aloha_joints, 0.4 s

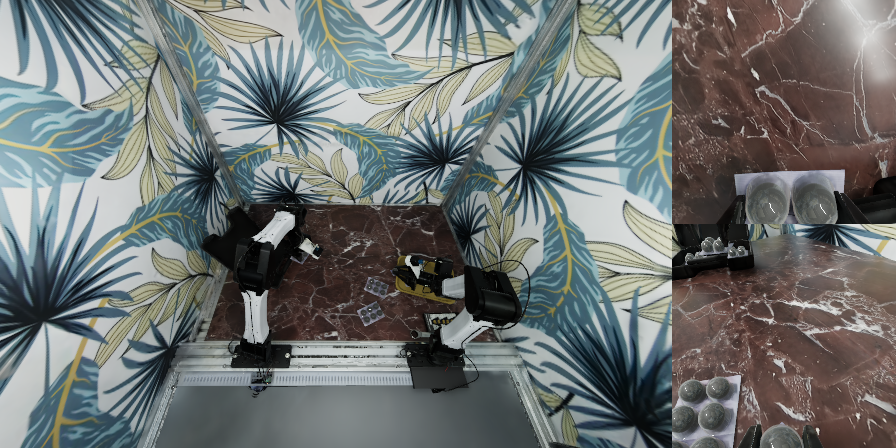R joints -13 97 24 27 -67 -42, 304 -215 67, 46 84 -30, 87 -50 -6, 23. L joints -13 119 99 -74 10 106, 366 189 89, -13 -15 -98, -87 50 4, 49. Camera -103 63 900, 62 -2 -78, -1 -100 2
[-0.229, 2.082, 1.734, -1.290, 0.172, 1.852, 0.53, -0.225, 1.700, 0.418, 0.467, -1.171, -0.730, 0.25]

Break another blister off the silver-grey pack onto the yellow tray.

[-0.095, 2.030, 1.686, -1.294, 0.161, 1.914, 0.50, -0.403, 1.655, 0.491, 0.187, -1.182, -0.903, 0.21]
